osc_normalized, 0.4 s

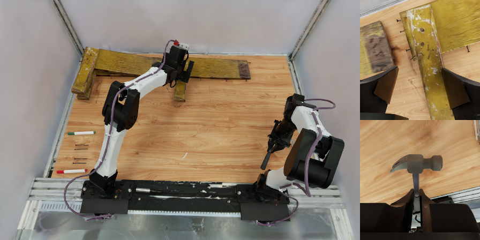R 176 -357 54, -2 0 -100, -49 -87 0, 10. L 544 48 84, 75 -13 -64, -26 -96 -12, 86. Camera -179 6 934, 48 2 -88, 3 -100 -1

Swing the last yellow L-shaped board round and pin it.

[0.000, 0.000, 0.000, 0.000, 0.000, 0.000, 1.00, 0.094, -0.092, -0.034, 0.008, -0.084, 0.102, -1.00]
